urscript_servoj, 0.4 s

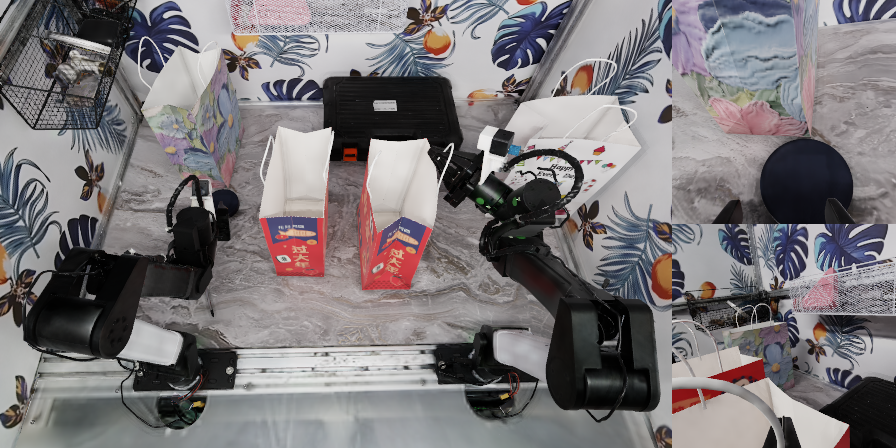R joints -2 67 25 61 -52 23, 316 -185 295, 62 76 19, 79 -60 -13, 1. L joints -11 84 14 47 -16 1, 352 288 75, 92 12 -38, 7 -99 -13, 48. Camera -138 4 837, 50 -1 -87, -2 -100 0
servoj([-0.0380, 1.1772, 0.4437, 1.0719, -0.9043, 0.4016]) # right
rq_move(251) # right
servoj([-0.1929, 1.4574, 0.2423, 0.8203, -0.2863, 0.0171]) # left
rq_move(125) # left

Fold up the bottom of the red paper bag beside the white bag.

servoj([-0.0689, 1.1235, 0.5894, 0.8381, -0.9154, 0.3559]) # right
rq_move(255) # right
servoj([-0.2784, 0.7580, 0.1477, 0.1724, -0.1280, 0.1126]) # left
rq_move(255) # left
